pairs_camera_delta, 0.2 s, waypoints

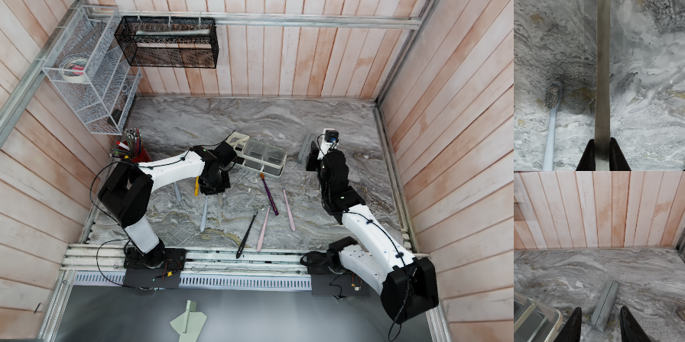R 200 -84 892, -3 -73 69, 100 2 6, 35. L -140 74 1019, 5 44 90, 98 -20 4, 13. Camera 961, 0 -50 -87

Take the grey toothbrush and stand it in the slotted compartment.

R: position x=-38 y=+3 z=-20 rotation rx=-5.5 ry=-3.4 rz=-4.3 grip=-1 | L: position x=+0 y=-6 z=-47 rotation rx=+8.5 ry=+6.2 rz=+2.8 grip=-13
